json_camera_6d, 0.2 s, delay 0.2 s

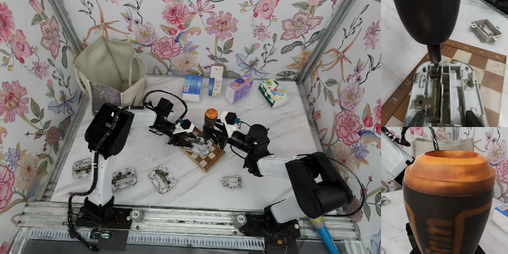R 71 -7 809, -85 -45 29, 53 -70 47, 40. L 5 62 933, 86 48 20, -32 79 -52, 42. Camera 859, 0 -55 -83
{"right": {"position": [0.071, -0.007, 0.809], "rotation": [0.007, -0.556, -0.831, 0.535, -0.700, 0.473], "gripper": 0.040}, "left": {"position": [0.005, 0.062, 0.933], "rotation": [0.408, -0.383, -0.829, -0.320, 0.790, -0.523], "gripper": 0.042}}

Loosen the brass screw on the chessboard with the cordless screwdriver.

{"right": {"position": [0.071, -0.008, 0.809], "rotation": [0.007, -0.546, -0.838, 0.544, -0.701, 0.461], "gripper": 0.000}, "left": {"position": [0.005, 0.062, 0.933], "rotation": [0.409, -0.383, -0.828, -0.317, 0.791, -0.523], "gripper": 0.031}}
